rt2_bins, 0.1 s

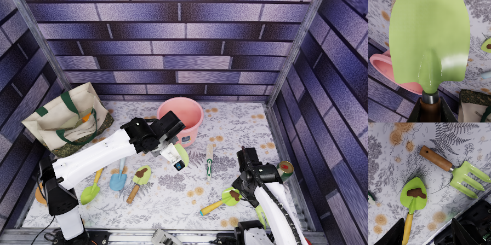R 145 -316 124, 18 -15 -97, -75 -67 -3, 60. L 300 -11 234, 57 -10 -82, -45 79 -41, 22. Camera -142 -85 881, 64 1 -77, 1 -100 0

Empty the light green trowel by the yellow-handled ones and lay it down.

0 128 128 128 128 128 128 93 119 128 120 131 139 119 255
